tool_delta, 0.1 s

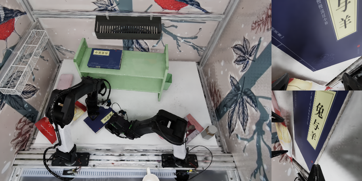R -162 940 351, -70 64 31, 58 77 -27, 0. L -261 922 427, -18 93 -30, 35 -23 -91, 90. Camera 978, 1 84 55, 100 -2 0

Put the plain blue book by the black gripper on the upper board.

R502514517500500500500 L507495527500500500501
